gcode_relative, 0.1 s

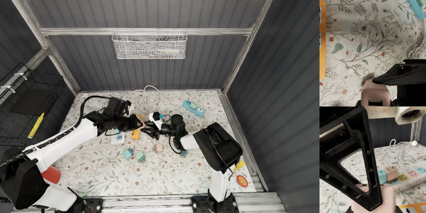R 333 17 155, 20 98 -5, 98 -20 -9, 39. L 334 42 172, 34 -56 -76, -10 -82 56, 26. Camera -52 -61 793, 63 -1 -77, -2 -100 0

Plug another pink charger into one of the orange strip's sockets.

T1 G91 G1 X0.0 Y0.0 Z0.0 A0.0 B0.0 C0.0 S29.1
T2 G91 G1 X0.0 Y0.0 Z0.0 A0.0 B0.0 C0.0 S10.1
